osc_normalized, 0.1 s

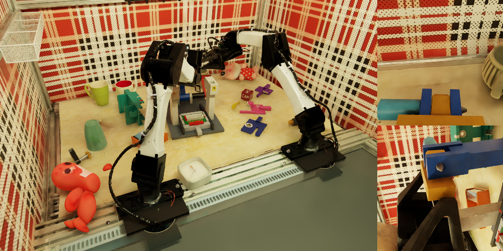R 483 -97 195, -6 98 -21, -6 -21 -98, 24. L 491 -2 175, 95 -14 -27, -15 -99 0, 63. Camera -517 394 640, 75 -32 -58, -39 -92 0

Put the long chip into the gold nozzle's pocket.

[0.000, 0.000, 0.000, 0.000, 0.000, 0.000, 0.48, 0.000, 0.000, 0.000, 0.000, 0.000, 0.000, 0.51]
